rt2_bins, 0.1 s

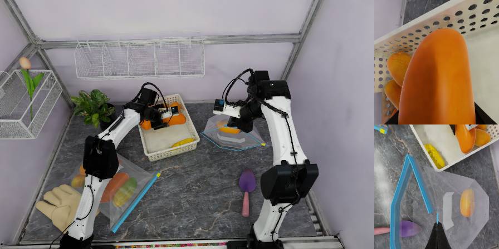R 374 -232 263, 25 41 -88, 96 -24 15, 1. L 572 33 73, 43 -46 -78, -90 -15 -41, 64. Camera -121 -60 875, 63 -1 -77, -3 -100 -1

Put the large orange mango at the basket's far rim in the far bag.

0 128 128 128 128 128 128 255 121 129 143 128 121 126 87
